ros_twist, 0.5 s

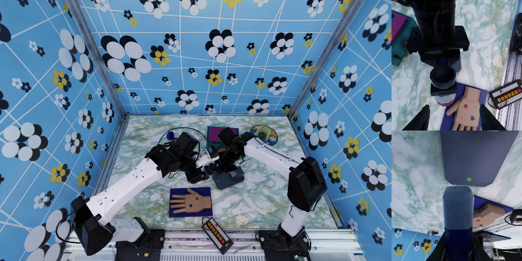R 267 -33 115, -10 41 -91, -91 -41 -8, 25. L 210 38 229, 18 -59 -79, -95 -32 2, 60. Camera -119 67 883, 64 0 -77, 1 -100 0

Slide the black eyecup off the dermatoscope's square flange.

right_twist: {linear: {x: 0.001, y: 0.002, z: 0.001}, angular: {x: 0.00, y: -0.01, z: 0.00}}
right_gripper: {position: 0.000}
left_twist: {linear: {x: -0.001, y: 0.000, z: 0.000}, angular: {x: 0.01, y: 0.01, z: 0.00}}
left_gripper: {position: 0.061}
